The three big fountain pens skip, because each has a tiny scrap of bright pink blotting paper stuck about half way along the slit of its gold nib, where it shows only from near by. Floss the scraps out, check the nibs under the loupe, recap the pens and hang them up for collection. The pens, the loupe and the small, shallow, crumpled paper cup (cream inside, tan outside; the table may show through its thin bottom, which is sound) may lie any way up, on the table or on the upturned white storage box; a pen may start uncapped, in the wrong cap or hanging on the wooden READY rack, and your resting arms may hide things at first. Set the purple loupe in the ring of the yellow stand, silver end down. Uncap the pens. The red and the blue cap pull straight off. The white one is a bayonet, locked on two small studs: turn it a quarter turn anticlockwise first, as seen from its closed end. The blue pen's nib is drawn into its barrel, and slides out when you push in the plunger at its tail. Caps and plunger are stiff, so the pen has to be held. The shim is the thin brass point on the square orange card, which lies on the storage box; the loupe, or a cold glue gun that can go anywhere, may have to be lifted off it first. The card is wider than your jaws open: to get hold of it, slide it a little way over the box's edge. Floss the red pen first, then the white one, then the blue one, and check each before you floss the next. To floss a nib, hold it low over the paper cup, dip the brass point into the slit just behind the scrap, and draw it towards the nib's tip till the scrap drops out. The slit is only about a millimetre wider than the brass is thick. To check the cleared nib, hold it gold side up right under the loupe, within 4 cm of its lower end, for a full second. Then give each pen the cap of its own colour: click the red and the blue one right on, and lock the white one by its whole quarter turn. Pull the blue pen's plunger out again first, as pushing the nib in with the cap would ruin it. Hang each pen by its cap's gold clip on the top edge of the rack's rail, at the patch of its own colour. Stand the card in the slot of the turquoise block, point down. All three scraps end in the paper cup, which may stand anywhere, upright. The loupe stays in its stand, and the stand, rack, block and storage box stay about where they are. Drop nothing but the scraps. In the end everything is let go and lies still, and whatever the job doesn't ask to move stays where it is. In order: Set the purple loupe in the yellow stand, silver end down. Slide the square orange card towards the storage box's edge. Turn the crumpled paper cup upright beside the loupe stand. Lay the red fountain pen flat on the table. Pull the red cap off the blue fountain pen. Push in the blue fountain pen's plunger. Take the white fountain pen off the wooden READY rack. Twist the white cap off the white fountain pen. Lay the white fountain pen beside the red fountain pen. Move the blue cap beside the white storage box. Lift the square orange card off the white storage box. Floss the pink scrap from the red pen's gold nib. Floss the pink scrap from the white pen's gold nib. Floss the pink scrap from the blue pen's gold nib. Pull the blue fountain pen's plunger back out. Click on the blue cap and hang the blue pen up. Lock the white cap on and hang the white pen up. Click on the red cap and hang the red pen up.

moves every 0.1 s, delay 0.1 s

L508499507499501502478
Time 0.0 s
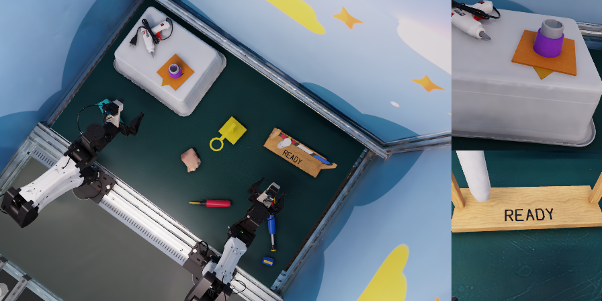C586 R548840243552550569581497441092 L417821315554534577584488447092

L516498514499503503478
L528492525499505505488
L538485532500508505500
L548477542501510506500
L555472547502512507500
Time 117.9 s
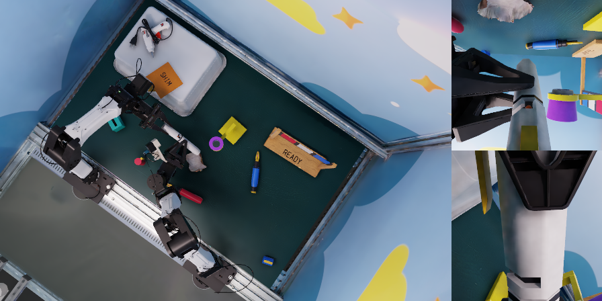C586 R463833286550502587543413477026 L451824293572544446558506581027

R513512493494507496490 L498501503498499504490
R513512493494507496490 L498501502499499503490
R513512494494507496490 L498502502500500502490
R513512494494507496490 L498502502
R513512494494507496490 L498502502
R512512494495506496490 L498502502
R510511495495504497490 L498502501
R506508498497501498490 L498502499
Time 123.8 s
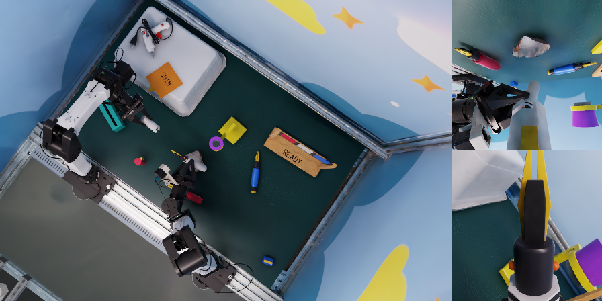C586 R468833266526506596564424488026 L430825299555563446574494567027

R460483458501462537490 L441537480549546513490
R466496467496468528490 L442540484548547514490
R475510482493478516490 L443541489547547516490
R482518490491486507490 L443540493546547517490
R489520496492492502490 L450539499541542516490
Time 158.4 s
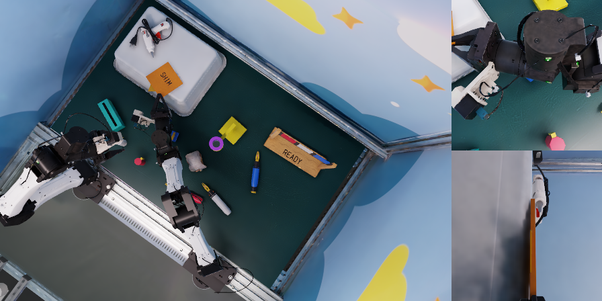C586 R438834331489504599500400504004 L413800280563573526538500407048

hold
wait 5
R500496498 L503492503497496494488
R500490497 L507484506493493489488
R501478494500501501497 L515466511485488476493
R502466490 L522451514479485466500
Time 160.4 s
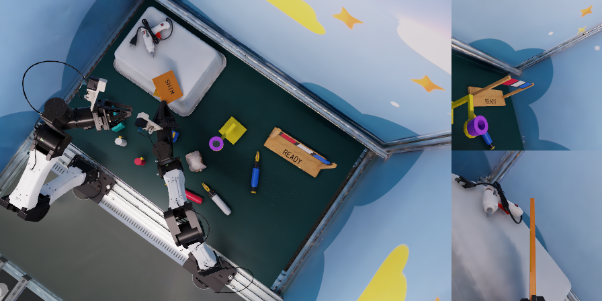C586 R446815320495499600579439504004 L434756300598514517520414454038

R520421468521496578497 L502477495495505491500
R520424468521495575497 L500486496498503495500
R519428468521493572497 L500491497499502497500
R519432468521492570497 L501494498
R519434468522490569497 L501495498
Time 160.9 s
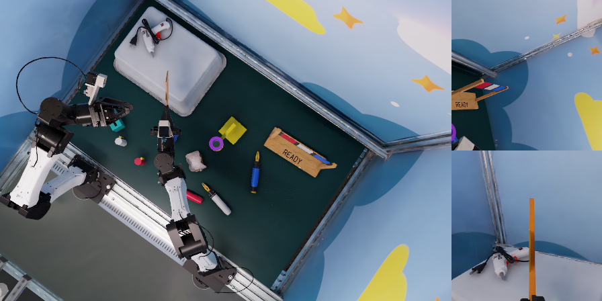C586 R452796312502482598596528503004 L435750299599505513510409459038

R520435467522489568497 L501496498
R520437466523487568497 L500497498
R520437465523486567497 L500498499
R519439465524484566497
R519441466524484564497
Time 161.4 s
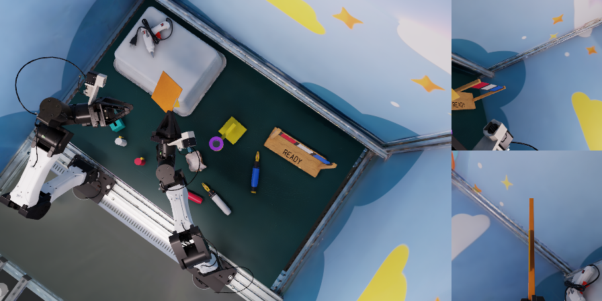C586 R456782305509470595553582521004 L435749299599504512509409459038

R516449469521486553497
R514458473518488543497
R510468478514492528497
R507476482511496517497
R505481484508498510497
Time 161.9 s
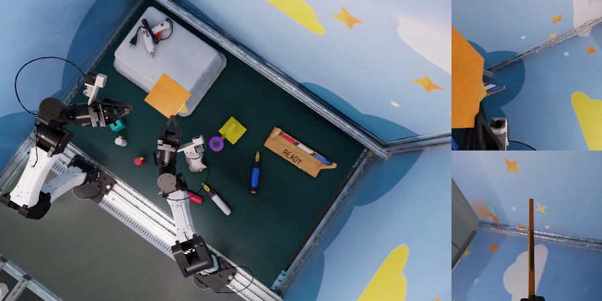C586 R460771300515462591501592539004 L435748299599504512509409458038

R504482485507499506497
R504482485506500504497
R504481485506500503497
R504481487506501502497
R502484490505500501497
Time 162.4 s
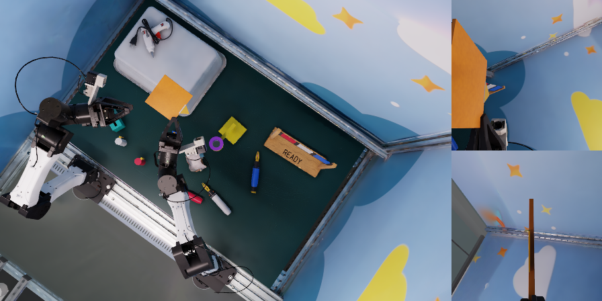C586 R461769298517460590495591541004 L435749299599504512509409459038

R500492495
R498501499
R497505502
R497505502
R497503502
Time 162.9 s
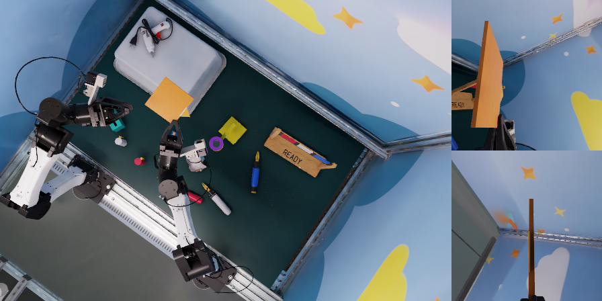C586 R462765295518456588493589546004 L435749299599504512509409459038

R498503502
R498503502
R499503502
R499503502
R499503502
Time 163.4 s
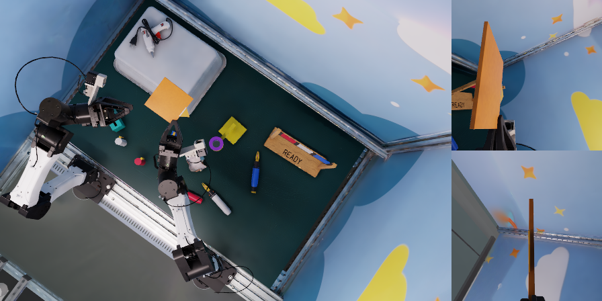C586 R462765295517456588494589545004 L435749299599504512509409459038

R499503502
R499503502
R499502502
R499502501
R499501501
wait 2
L502507502
L503513505
L508525511501501498500
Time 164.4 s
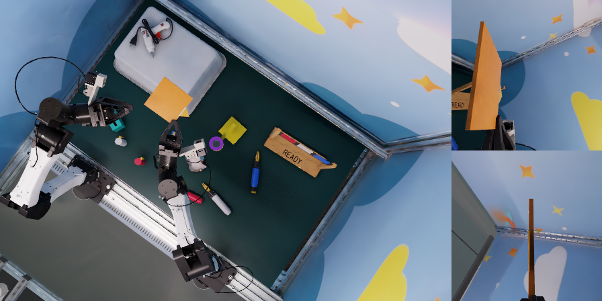C586 R462765296517457589494589545004 L435749299599504512508409458038

L512536515
L519531514501501497500
L525518510502501497500
L529504505503501496500
L530499503503500497500
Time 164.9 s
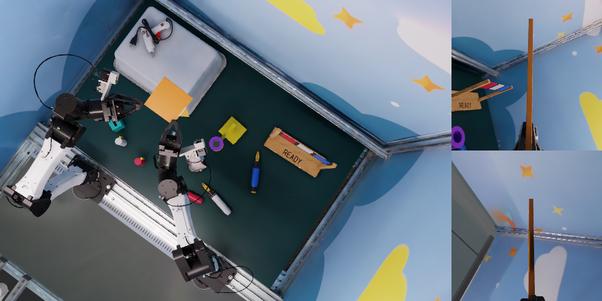C586 R462765296517457589494589545004 L441760304599504510508409459037

L524498504502499498500
L518497504501498498500
L511493503502498498500
L507491500502498498500
L505492500502499498500
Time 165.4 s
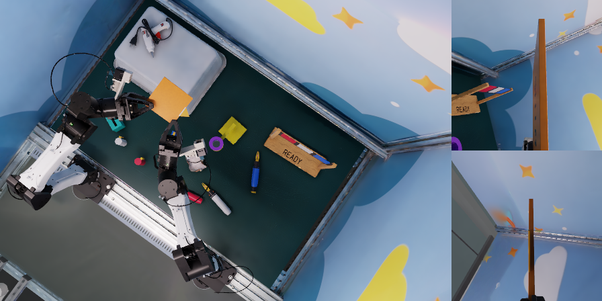C586 R462765296517457589494589545004 L449762305599503510507409458037

L503494499
L503496499
L502497499
L502497499
L502497499
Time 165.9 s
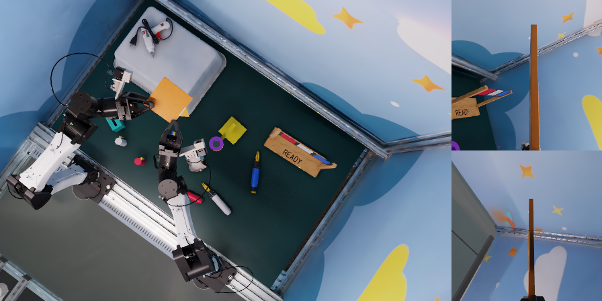C586 R462766296517457589494589545004 L450761305599503511507410458037

L502498499501500499463
L501498499500500499463
L500499500500500499484
hold
hold
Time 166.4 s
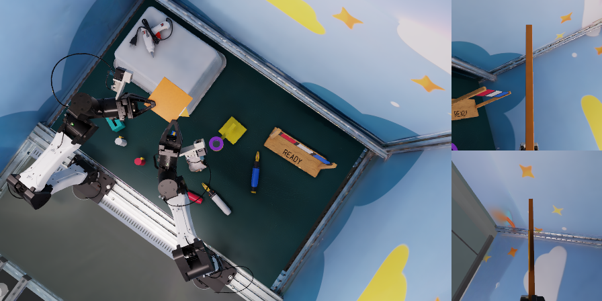C586 R462766296517457589494589545004 L450760305599502510506410457004

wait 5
R500500500500500501522
R500501500500500501522
R500501500500500501516
L500505500
L500507500497499503498
L500507500497499503498
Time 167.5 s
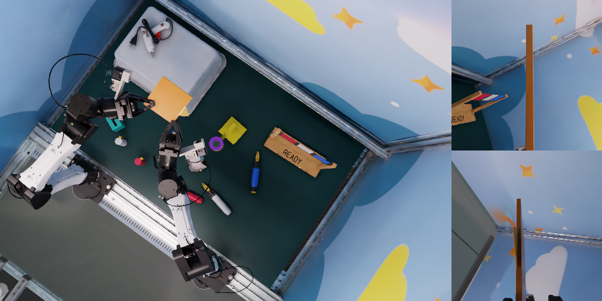C586 R462766296517457589494589545024 L450758305599499510504411455004

L500507500497500503498
L500506500
R500502495 L500504499
R499504490
R497510480500501499500
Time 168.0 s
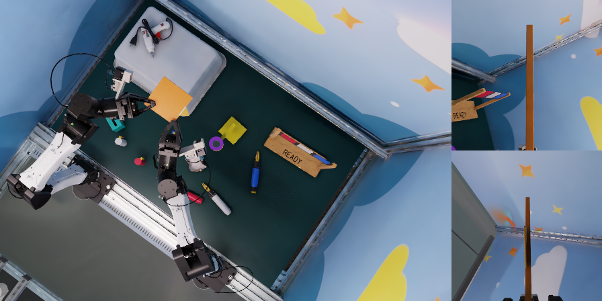C586 R461766296517457589493589544024 L450760305599502511506410458004

R497514470
R500512465498503492531
R503511465495504486531 L500494500502500498498
R509513466490506473516 L500494500502500498498
R511516465486506461500 L500494500
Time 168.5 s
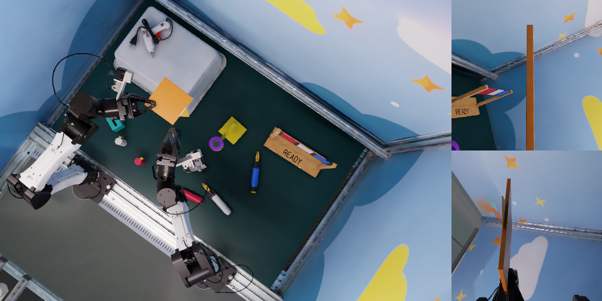C586 R458777287513463592502593537055 L450761305599503511507409459004

R510524466481504451500 L499504495508502503498
R507531469477502446500 L499513491513504508498
R507539472475499444500 L498531480525510516498
R507546473473497443500 L496545470534515524498
R506552473472493444500 L495555462542523526498
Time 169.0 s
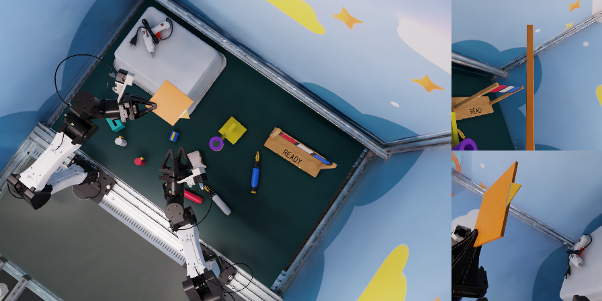C586 R462786274500482598552584515055 L450766303599509508512417445004

R506555472472491445500 L493558457546530525498
R506557471472487447500 L491562456546536521498
R507559469472485449500 L491566456544541519498
R507560468472481453500 L491569456540546514498
R507560466473479456500 L489566454537549509498
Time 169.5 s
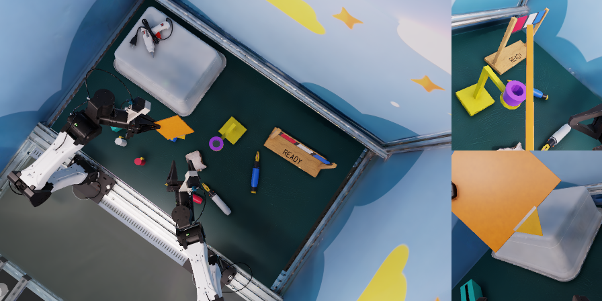C586 R464802265488517598591540505055 L449787290591538486502461408004

R507560465474476460500 L488558455532549502498
R507556463475473464500 L487549457527547498498
R506552463477470469500 L488533467517536496498
R505548462479468473500 L489521475509525497498
R502539465483468479500 L491509482502515498498
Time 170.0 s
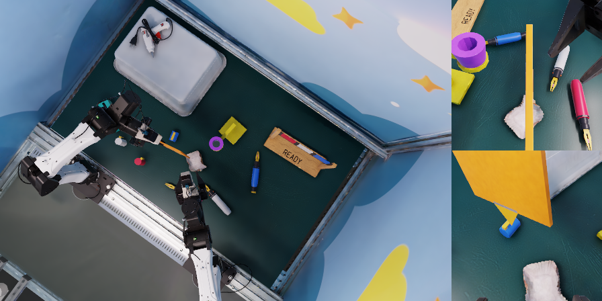C586 R469825252478558578596499528055 L447807279574554460453499412004

R500533468486469483500 L492503485498509499498
R500533469488468487500 L494502487495506500498
R500535468488467490500 L494502488493504501498
R501537467489465494500 L494502488492503502498
R499538465490464497500 L494502488492503503498
